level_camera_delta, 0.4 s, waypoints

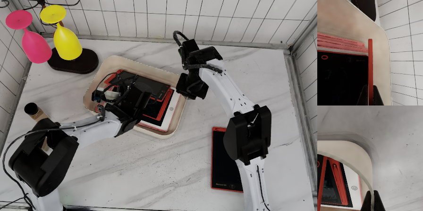R 118 805 418, -8 100 1, 93 8 -36, 3. L -117 778 442, -25 49 84, 20 -82 54, 5. Camera 877, 1 90 43, 100 -1 0

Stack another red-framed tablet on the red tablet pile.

R500500500500500500497 L496424435524520488495
